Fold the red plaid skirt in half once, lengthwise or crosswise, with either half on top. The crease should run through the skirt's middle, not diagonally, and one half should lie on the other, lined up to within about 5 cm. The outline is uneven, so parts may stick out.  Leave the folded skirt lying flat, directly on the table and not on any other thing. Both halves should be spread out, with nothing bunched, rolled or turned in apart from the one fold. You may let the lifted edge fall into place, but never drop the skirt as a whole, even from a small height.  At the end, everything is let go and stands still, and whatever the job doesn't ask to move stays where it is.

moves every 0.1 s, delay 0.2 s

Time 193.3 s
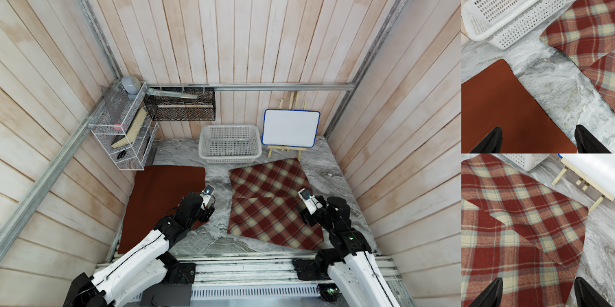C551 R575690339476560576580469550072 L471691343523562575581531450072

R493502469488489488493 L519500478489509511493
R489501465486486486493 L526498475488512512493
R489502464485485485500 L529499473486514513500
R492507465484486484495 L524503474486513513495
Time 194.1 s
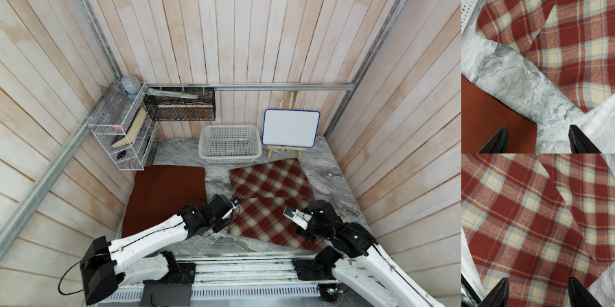C551 R563693319471583547548470583059 L490694329523584549553531421059

R499508473485489485500 L518509473484518513500
R500509476486489485495 L515510474484518514495
R499509478486488486500 L513511476484518513500
R500505484490491490500 L507507481488514510500
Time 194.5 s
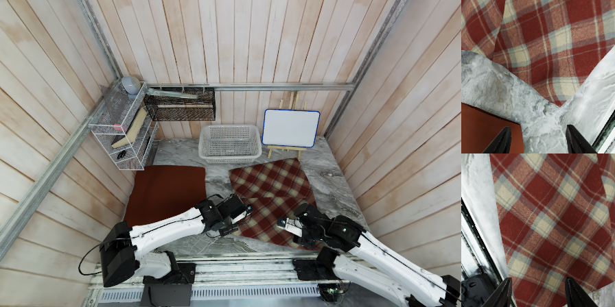C551 R560698310479594528530478593053 L497698322518593532536524410053

R501504486491491492500 L503507483488513509500
R500504487491490493500 L502506484489513508500
R499504486490489493500 L504506486489513508500
R499503489492491494500 L502504488492510507500
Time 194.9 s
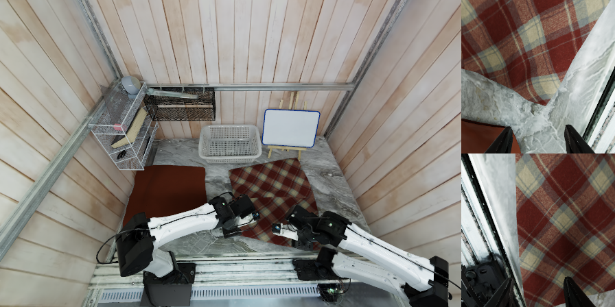C551 R560701306488598517519486597051 L500702318511598518521516404051

R499501490493492495494 L500503489493509506493
R499500492494492496494 L499503489493508506493
R500501492493491496500 L500504490492508506500
R500502492493491495500 L500505490492509506500
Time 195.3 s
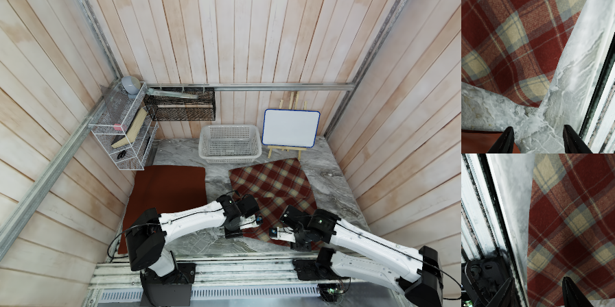C551 R560705304494599509511492599047 L502704316506599511512510401046

R500502492493491495500 L499505490492509506500
R500501493494493496500 L498502491493507505500
R500498494496495499500 L498500493495505504500
R499495495497497500500 L498498494496503502500
